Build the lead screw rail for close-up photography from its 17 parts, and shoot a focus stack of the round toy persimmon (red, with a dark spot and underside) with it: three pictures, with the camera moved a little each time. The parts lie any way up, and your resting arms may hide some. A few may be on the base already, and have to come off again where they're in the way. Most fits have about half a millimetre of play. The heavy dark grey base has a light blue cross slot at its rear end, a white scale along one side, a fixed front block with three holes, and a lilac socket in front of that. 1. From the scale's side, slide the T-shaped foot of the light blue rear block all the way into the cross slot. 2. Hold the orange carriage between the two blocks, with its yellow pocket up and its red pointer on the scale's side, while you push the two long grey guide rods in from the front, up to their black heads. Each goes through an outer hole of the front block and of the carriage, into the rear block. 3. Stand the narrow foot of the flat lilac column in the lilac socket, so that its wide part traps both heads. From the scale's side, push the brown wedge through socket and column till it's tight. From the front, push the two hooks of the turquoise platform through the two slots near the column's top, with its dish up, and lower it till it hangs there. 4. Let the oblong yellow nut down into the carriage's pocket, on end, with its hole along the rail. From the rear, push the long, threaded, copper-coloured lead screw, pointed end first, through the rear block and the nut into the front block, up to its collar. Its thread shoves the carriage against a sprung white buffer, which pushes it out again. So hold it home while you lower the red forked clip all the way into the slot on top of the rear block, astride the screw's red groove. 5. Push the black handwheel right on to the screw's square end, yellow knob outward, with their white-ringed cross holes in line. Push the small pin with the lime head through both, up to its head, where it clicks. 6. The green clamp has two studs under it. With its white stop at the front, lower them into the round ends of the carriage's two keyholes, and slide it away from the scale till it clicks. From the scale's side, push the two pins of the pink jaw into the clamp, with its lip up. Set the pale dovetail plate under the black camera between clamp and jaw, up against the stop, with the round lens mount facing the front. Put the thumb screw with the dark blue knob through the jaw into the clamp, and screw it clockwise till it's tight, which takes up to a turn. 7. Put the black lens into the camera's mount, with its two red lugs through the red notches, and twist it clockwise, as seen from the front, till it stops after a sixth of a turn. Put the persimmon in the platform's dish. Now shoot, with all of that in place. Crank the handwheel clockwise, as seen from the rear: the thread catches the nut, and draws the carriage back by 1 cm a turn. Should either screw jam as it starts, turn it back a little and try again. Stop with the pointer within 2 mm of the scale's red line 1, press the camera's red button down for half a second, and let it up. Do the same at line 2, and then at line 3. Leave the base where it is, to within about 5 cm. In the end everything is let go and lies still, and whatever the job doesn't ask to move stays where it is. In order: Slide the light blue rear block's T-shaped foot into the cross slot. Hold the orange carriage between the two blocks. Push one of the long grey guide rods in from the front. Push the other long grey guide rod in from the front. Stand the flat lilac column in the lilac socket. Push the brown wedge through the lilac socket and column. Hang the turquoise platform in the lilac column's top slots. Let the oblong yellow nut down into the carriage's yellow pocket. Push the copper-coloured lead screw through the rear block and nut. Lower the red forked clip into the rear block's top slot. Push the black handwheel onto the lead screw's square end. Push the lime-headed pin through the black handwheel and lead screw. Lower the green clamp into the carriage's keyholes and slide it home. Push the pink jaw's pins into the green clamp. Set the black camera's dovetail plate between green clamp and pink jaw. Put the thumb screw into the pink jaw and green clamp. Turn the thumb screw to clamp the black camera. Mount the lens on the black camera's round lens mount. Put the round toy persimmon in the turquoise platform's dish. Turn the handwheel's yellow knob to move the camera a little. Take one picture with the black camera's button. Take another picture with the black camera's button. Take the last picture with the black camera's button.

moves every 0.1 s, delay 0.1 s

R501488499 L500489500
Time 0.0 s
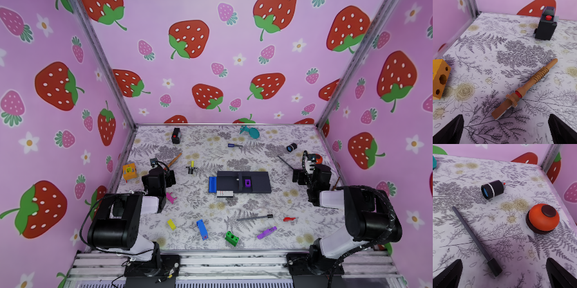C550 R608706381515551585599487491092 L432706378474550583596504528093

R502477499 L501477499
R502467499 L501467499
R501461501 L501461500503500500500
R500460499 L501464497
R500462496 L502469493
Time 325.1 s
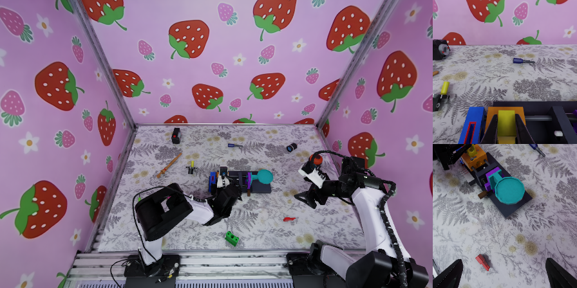C550 R583678341447574541563503578091 L508696370500527596600501499018

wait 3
L500501501
L501503501500501500490
L500503501
L500503500
L499504500500500501490
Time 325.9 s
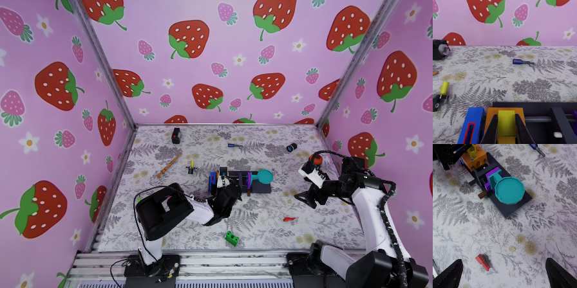C550 R583678341447574541563503578091 L508696370500526597600500500018

L500504501
L500507501
L500509501
L500508500
L500508500
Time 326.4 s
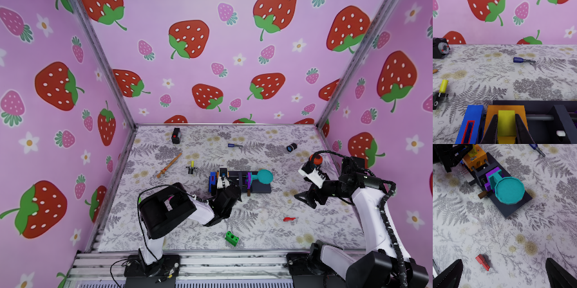C550 R583678341447574541563503578091 L508698370500526597600500500018

L500508501
L500507501
L500505500
hold
hold
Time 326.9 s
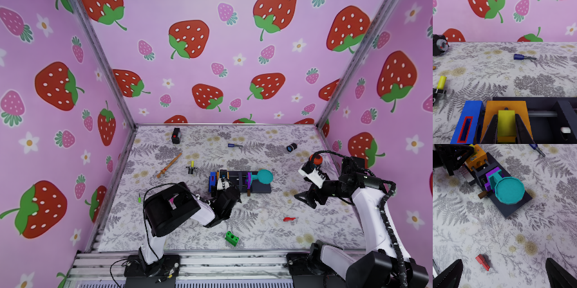C550 R583678341447574541563503578091 L508700370500526597600500500018

hold
hold
hold
L500501500500500501526
L500501500500500501526
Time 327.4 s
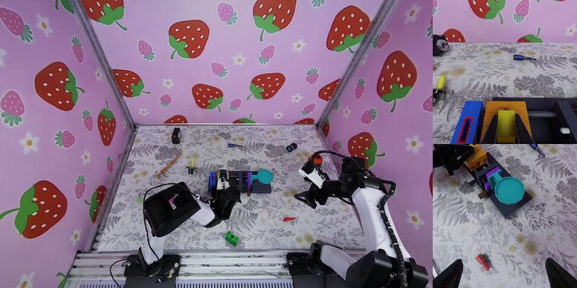C550 R583678341447574541563503578091 L508700370500526597600500500021

L500501500500500501521
hold
hold
hold
hold
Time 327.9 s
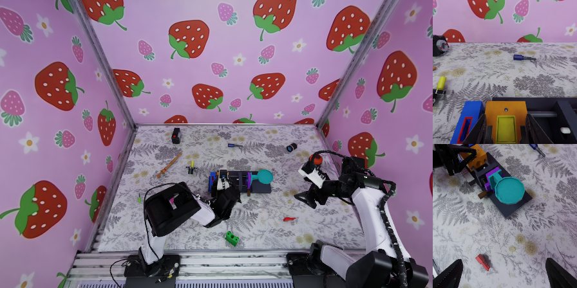C550 R583678341447574541563503578091 L508701370500525597600501500043

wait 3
L499497490
L499494481500499499500
L497489470
L495481465500499498500
L481475482498499501500
L468475501495499505500
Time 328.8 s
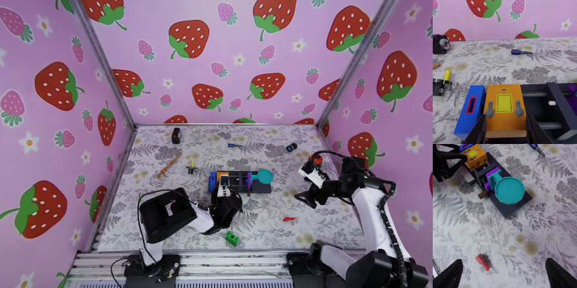C550 R583678341447574541563503578091 L507697360502526596600504497043

L459479514492500509500
L469488512492501509500
L474496512490505511500
L473501514488507512500
L467498519487507512500
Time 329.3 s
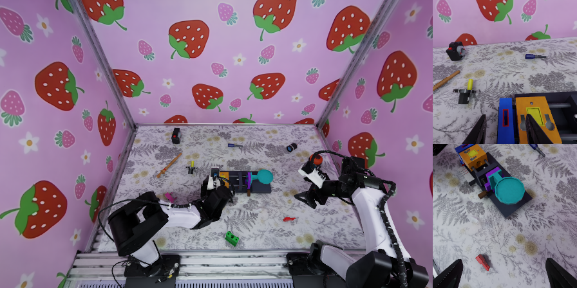C550 R583678341447574541563503578091 L495692366497534594599513498043

L463495520488508511486
L467495518487511511486
L470496517487512510492
L470497515487513509500
L471497513488514508500
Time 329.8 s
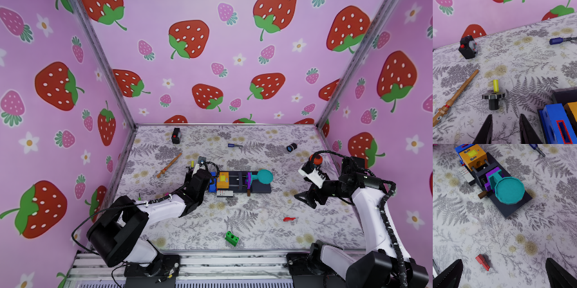C550 R583678341447574541563503578091 L475693375494549587596527491029

L470497512488514507500
L469498509488515505500
L469497507488516504500
L469497505489516502500
L471499503489517500500
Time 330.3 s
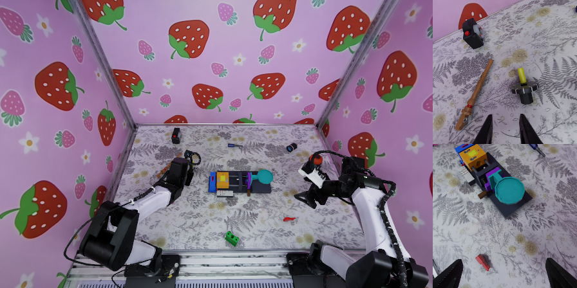C550 R583678341447574541563503578091 L458697379496563578592533478029

L472501501490517498500
L473503499490518497500
L486501499493515496500
L486503497493515494500
L482503496494515492500
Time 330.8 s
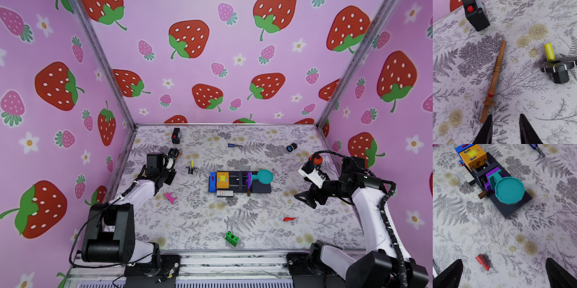C550 R583678341447574541563503578091 L444701378505573568589528463029

L472503496494515490500
L481499498497512492500
L487500497499513489500
L489500497500513488500
L483501497500511486500
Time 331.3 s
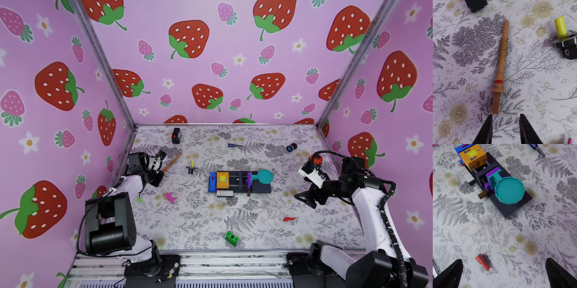C550 R583678341447574541563503578091 L432705376517578561587517454029

L484498499501509488500
L494497502503509489500
L499497504504508490500
L499497505504507491500
L498496506504505492500
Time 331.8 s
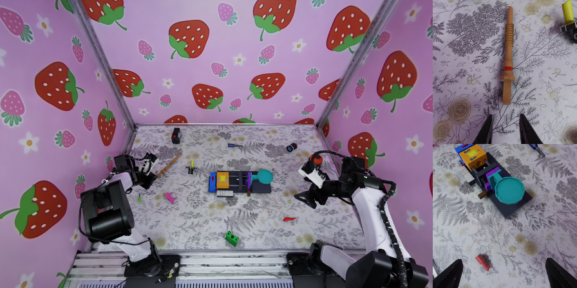C550 R583678341447574541563503578091 L425710375527577558586508449029

L497493507505504492500
L500491506505503493500
L503491504504503494500
L505492503503503495500
L507494501502502495500
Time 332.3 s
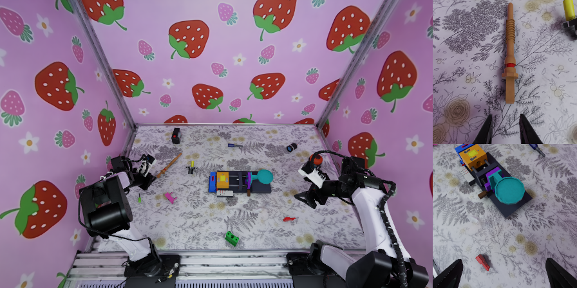C550 R583678341447574541563503578091 L424712376531576557585505448029

L506495501502502495500
L506494501502502496500
L505494501502501496500
L505494501502501496500
L505494500502501496500
L504494500502501495500
L505494500502501496500
L504495500501501497500
L503496500
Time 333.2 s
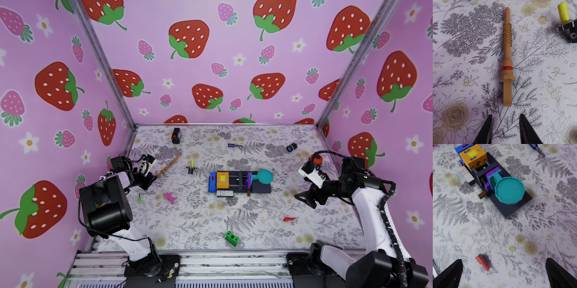C550 R583678341447574541563503578091 L425711376534574558584504446029

L501497500
L501498499
hold
hold
hold
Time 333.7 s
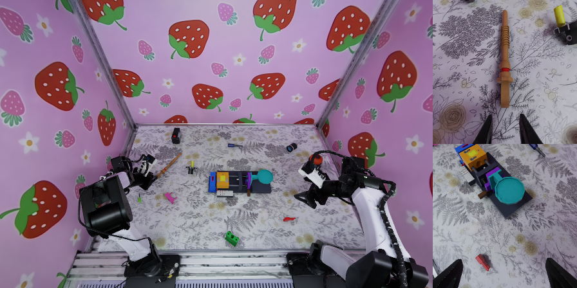C550 R583678341447574541563503578091 L426711376535574558584503446029

L499498500
L499498501
L499498501
L499498501
hold
hold
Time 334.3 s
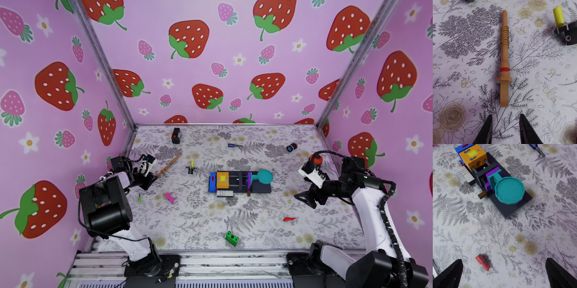C550 R583678341447574541563503578091 L426710376535574558584502446029

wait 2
L501502502
L503503504500500499500
L504505505
L505506506
L505508508
L505511508
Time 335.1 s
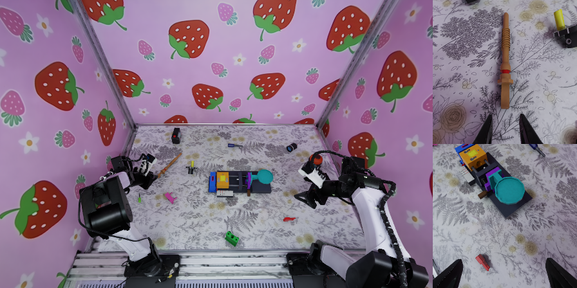C550 R583678341447574541563503578091 L427710377535573559585502447029

L503513507
L502515507
L502515507498500501500
L502514507
L502514508
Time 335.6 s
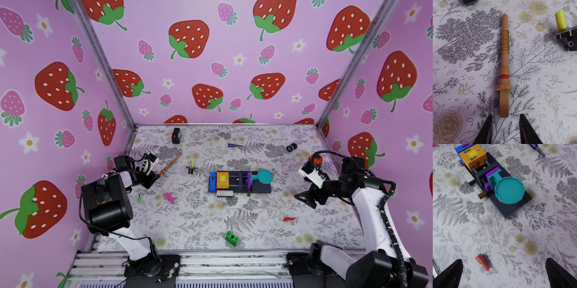C550 R583678341447574541563503578091 L428712378536573558584501447029

L502513509
L501513509
L501512509
L501512510
L501512509
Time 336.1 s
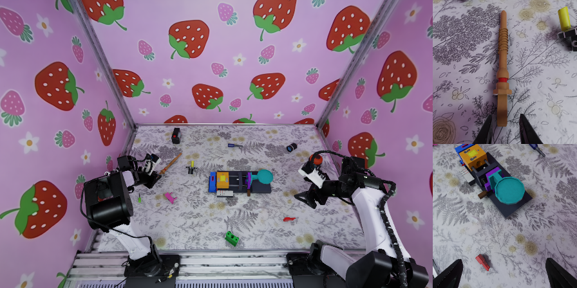C550 R583678341447574541563503578091 L429715380536573558585501447029

L501513510
L501513510
L501512509
L499509507
L497507506501500501500
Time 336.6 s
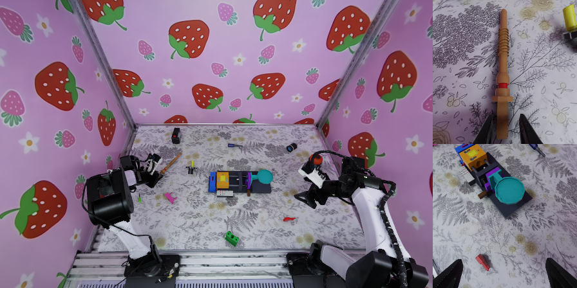C550 R583678341447574541563503578091 L430716381536573558584501446029

L497507505
L497507504
L498508503
L498508503
L499508503
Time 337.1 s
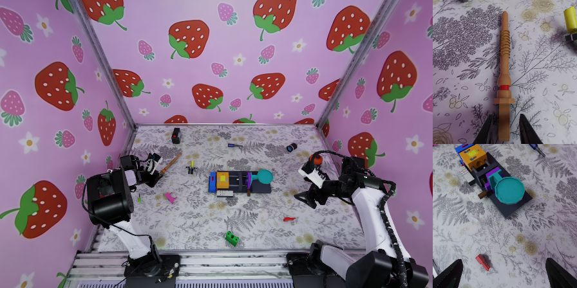C550 R583678341447574541563503578091 L430717382535573558584502446029

L499507502
L498503502
L498500502
L499499502
hold
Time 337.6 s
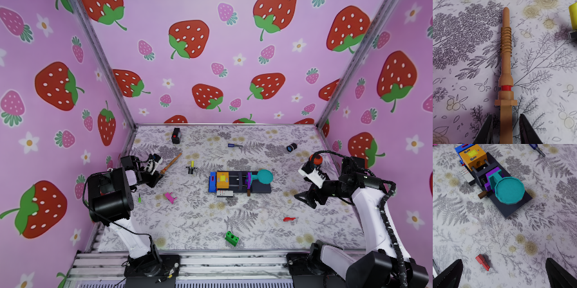C550 R583678341447574541563503578091 L430718383535573558584502446029

hold
L499502499
L500502499
hold
hold
hold
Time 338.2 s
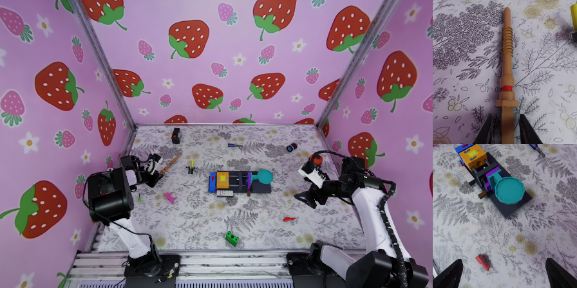C550 R583678341447574541563503578091 L429718383535573558585502447029

L500500499500500500471
L500500499500500500471
L500500499500500500489
L500500499500500500489
L500500499500500500489
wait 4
R492504493497496494460 L500489499
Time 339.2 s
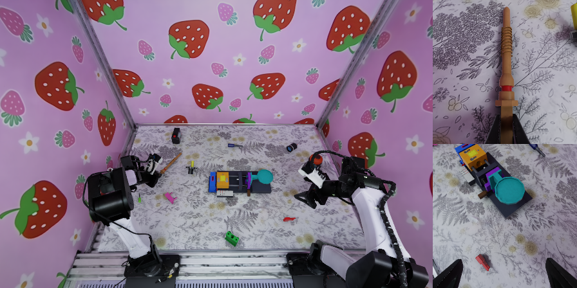C550 R583678341447574541563503578091 L429718383535573558585502447012

R484507486494491488460 L500478498
R482512482491489484460 L501464497501502501490
R486515482489490483474 L502450498502504503490
R495513487491495485483 L502449502505505503490
R499512489492495484495 L504448498505508505490
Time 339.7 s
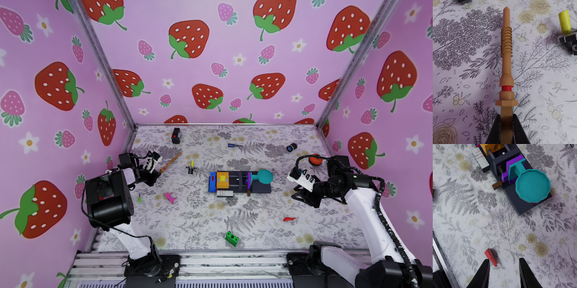C550 R576682336453584526550502587028 L429709382535574558583504445012

R500512490492495484500 L507452492503512505490
R499512490493494484500 L509454489501513505490
R499513489493493482500 L510454487501517506490
R499515488493492480500 L513455483500521506490
R500516488492490478500 L516466481497524505490
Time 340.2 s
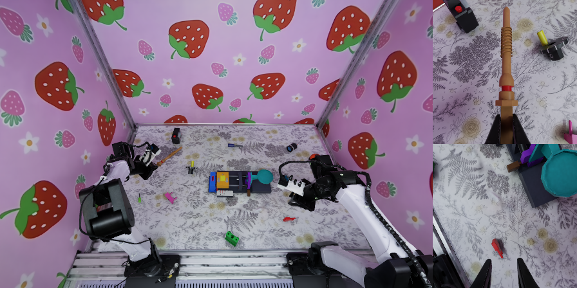C550 R572687331467594513539501592028 L430694380537576553573511433012

R503516489493490477500 L517474479494526503490
R505515491494490476500 L518485480491527500490
R506514493496490475500 L519495480489527498490
R506513494497489475500 L520504481487527495490
R507513495498489475500 L521506480486526493490
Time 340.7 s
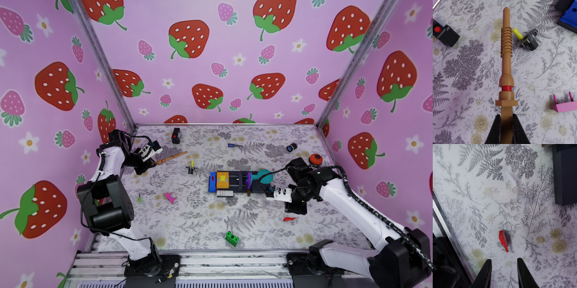C550 R570694327492600500521502598028 L432689377544583535550509414012

R508513496498489475500 L521508483486525490490
R509514496498488474500 L521509484485524488490
R510515496499488474500 L522513484484522486490
R511516497500487475500 L522515484483521484490
R513520499501487477500 L523518483483519482490
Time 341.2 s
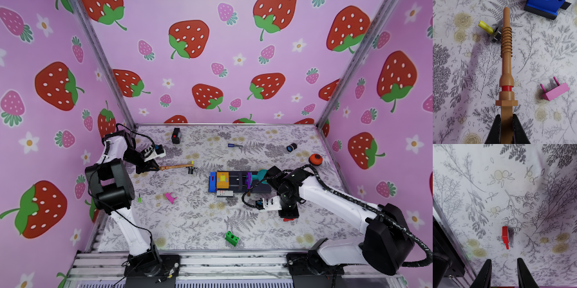C550 R569700324519598498504502600028 L434698375555583507524492403012

R515524499501487478500 L524520483482517481490
R513517501501492484500 L525518481482513481490
R509507503502495490500 L526513481482510483490
R506500504502498495500 L525507482484507485490
R506498502501499496500 L521499485487505487490
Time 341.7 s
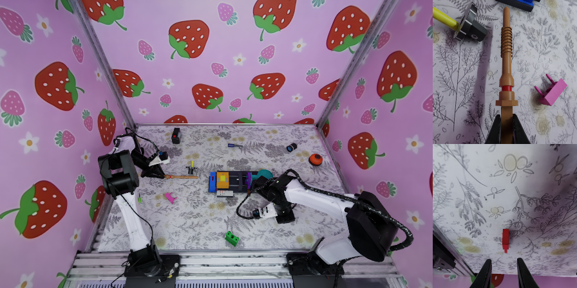C550 R571706324533594500494502600028 L439711372565574482504473404012

R506498500501499496500 L521493487490502489490
R506498500501499496500 L522489488491500491490
R506498500501499496500 L523487489491499492490
R506499500500499496500 L524488488491498492490
R505499500500499496500 L522489487490497493490
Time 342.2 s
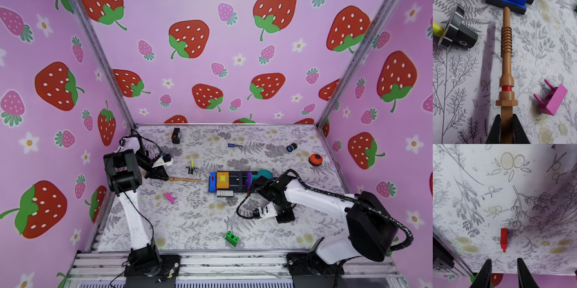C550 R572706325534594501494501600028 L443712372567571477499471404012

R504499499500499497500 L520489488490496494490
R503499498 L514489492492497495490
R502500497 L510489495494497496490
R502500497 L509488495494497496490
R501501498 L509488494494497496490
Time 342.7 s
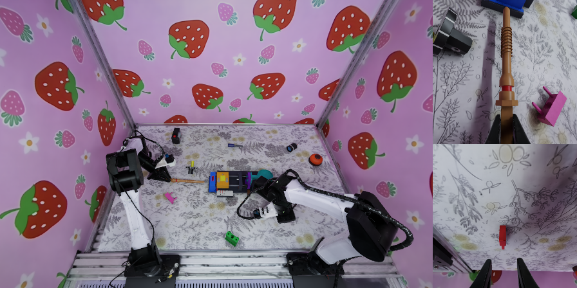C550 R573706325536593502493501600028 L445713371567570476499468405012

L509488494494497496490
L509488494494498496490
L509487493493498496490
L509487493493498495490
L509487493494498496490
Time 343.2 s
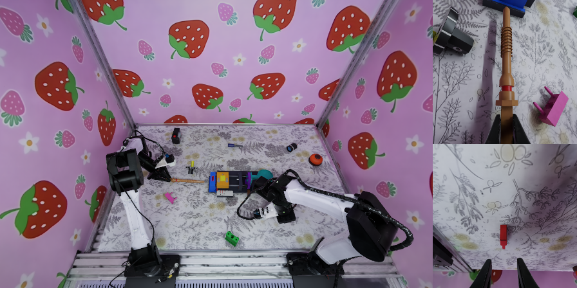C550 R573706324537593502493501600028 L445713371568570476499468405012

L507489494495498496490
L505492495496499497490
L503494496497499498490
L501496498
L500498498
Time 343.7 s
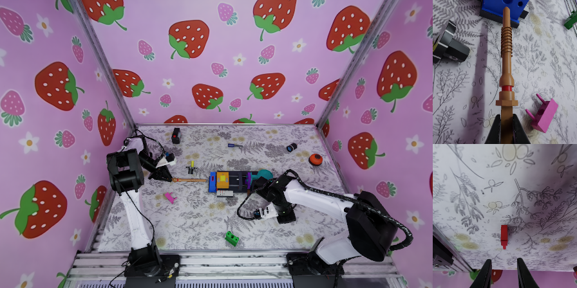C550 R573706324537593501493501600028 L447711369570566474500464407012

L500498499
L500499498
L500499498
L499499498
L499499498
L500499498
L500499498
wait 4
L500499498
hold
R502502501
R504503502500501501500
R505504502
R504505503501501502500
R504507504501501503500
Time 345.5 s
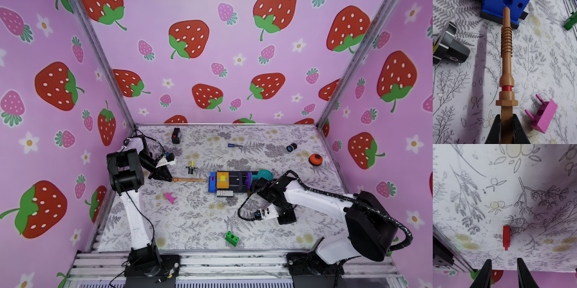C550 R574707324537593500494502600027 L447710370570566474500464407012

R503505504502500503500
R501505505502500503500
R501505506502499503500
R501505506502500502500
R502506505
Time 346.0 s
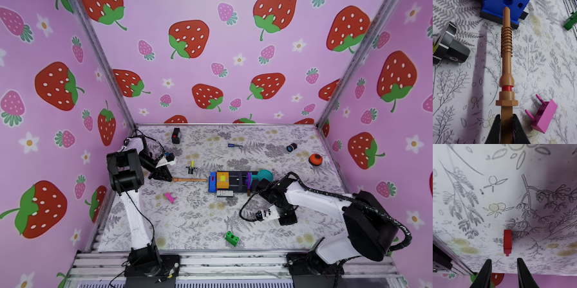C550 R576710323537593500495502600027 L447710370570566474500464407012

R502507505
R502507504
R502508504
R502508505
R502507505
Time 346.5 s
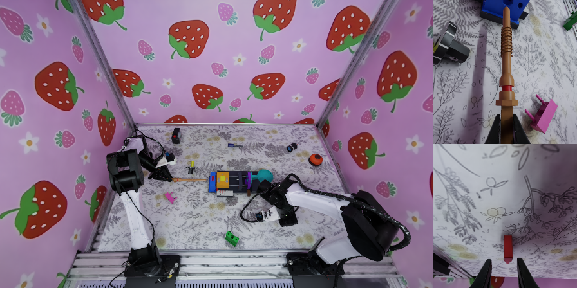C550 R577713323536593500495502600027 L447710370570566474500464407012

R502507505
R502508505
R503507505
R501504505
R499502505
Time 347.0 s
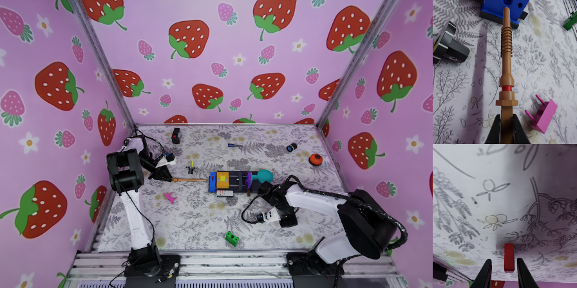C550 R577716323536593500495502600027 L447710369571566474500464407012

R499501504
R499500504
R500500504
R500500503
R500500503
R500500503
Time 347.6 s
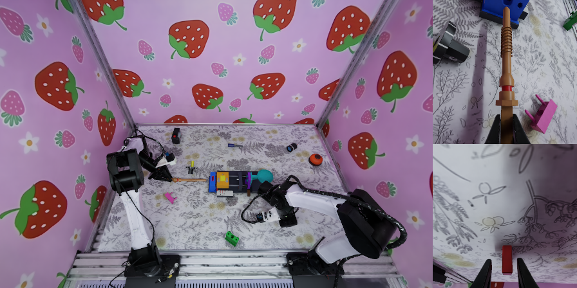C550 R577716324536593500495502600027 L447710369571566474500464407012

R500499502
R500499502
hold
hold
hold
R500499501500499500473
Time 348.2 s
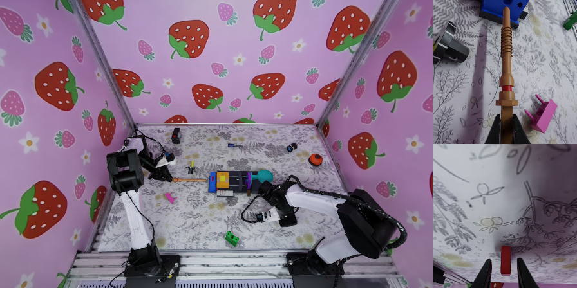C550 R577716324535594501494502600027 L447710369570566474500464407012

R500499501500499500473
R500499501500499500490
R500499501501500500491
R500499501501500500491
R500499501501500500491
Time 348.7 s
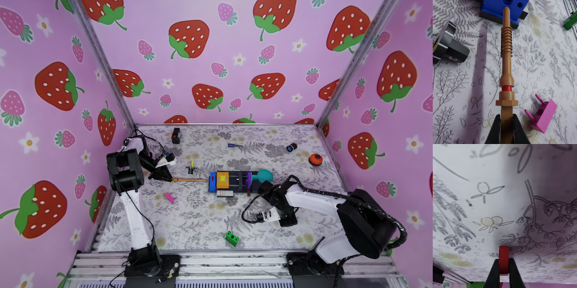C550 R577716324536593501494502600009 L447710369570566474500464407012

hold
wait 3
R498486502
R497473503501500501491
R492459508506502502491
R490453509510504503491
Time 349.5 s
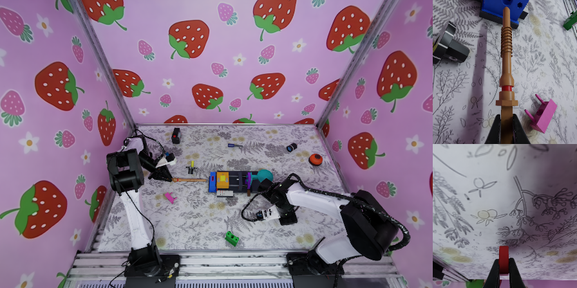C550 R575710327533594504494498600009 L447710369570566474500464407012

R488458512514507503491
R486465515517510504491
R483473519519512505491
R480475523520514507491
R477477526521515509491
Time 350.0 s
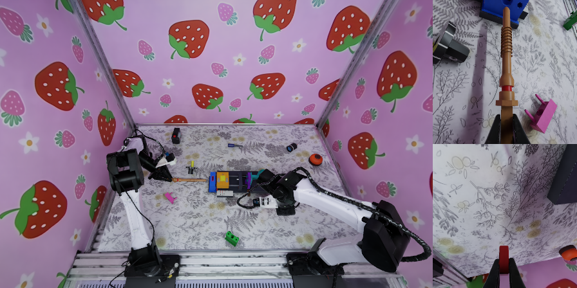C550 R569697333529593521505477597009 L447710369570566474500464407012

R474478528522515510491
R472480529523515512491
R470481530522515513491
R468481530522516514491
R465480531522516515491
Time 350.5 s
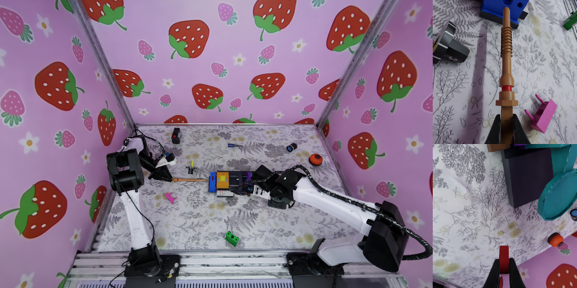C550 R561689342523589539524456587009 L447710369570566474500464407012

R463480530522516516491
R463481530522516517491
R463481529522516519491
R462481529522516520491
R460480528521516521491
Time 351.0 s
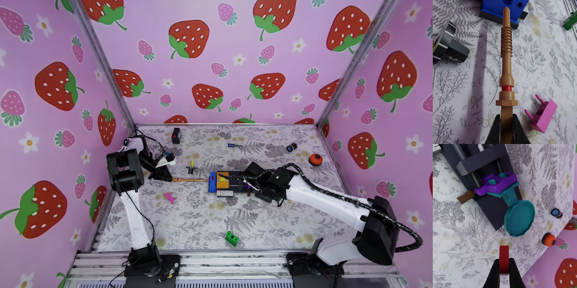C550 R550684350517582555545444570009 L447710369570566474500464407012

R458480528521516522491
R456481527521516523491
R456481526520516524491
R455482524520516525491
R455482523519516526491
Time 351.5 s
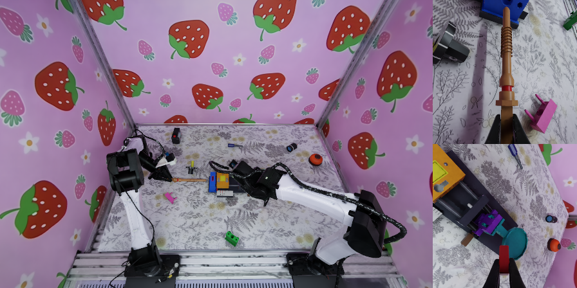C550 R537681357511573567567444550009 L447710369570566474500464407012

R454484522519516527491
R453485521519516527491
R453487519518515528491
R452488518518515528491
R452491516517515529491
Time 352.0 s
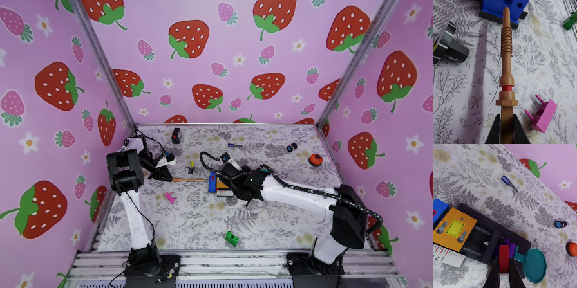C550 R522680362505563577585457529009 L447710369570566474500464407012

R451493515517515530491
R451498512517515531491
R451501511516514531491
R453505509515514530491
R458505508514512528491
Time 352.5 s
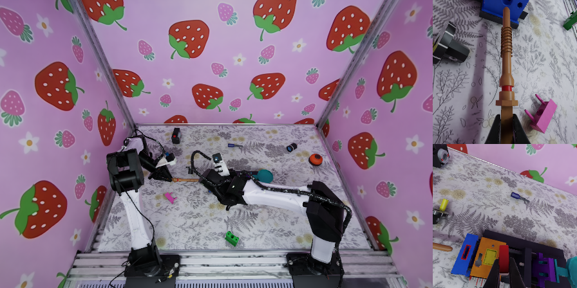C550 R506685365502553585597478512009 L447710369570566474500464407012

R464504506512511525491
R474498505510508520491
R479498505509507517491
R483500504508505514491
R483503503507505512491
